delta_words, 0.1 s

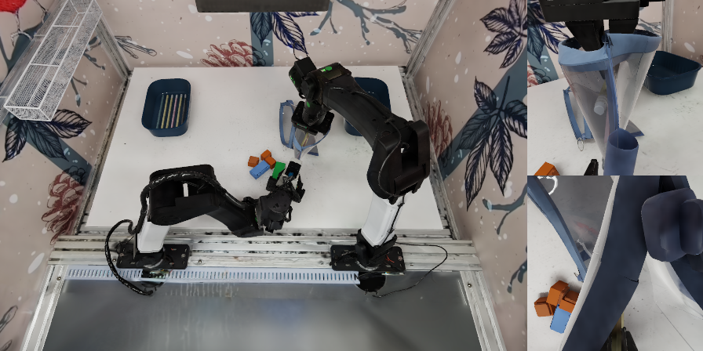R 116 716 532, -2 98 18, 91 9 -41, 6. L 71 749 431, 36 7 93, 92 13 -36, 14. Camera 882, -2 88 47, 100 2 0

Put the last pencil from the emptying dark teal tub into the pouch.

R left 2 down 4 near 6 tipaway 6 tipright 4 close 6 L up 3 away 1 tipright 1 close 14
